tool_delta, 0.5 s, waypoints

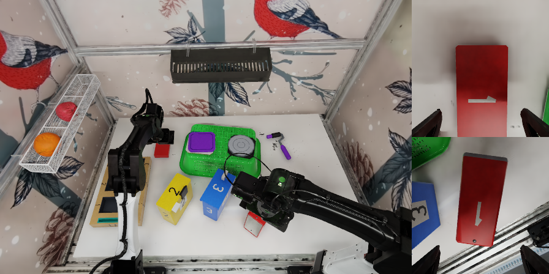R 165 706 268, 9 97 22, 84 5 -54, 90. L -233 845 666, 0 93 36, 100 0 0, 90. Camera 894, -2 78 63, 100 3 0

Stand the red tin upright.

R496492528490532513501 L500500500500500500501
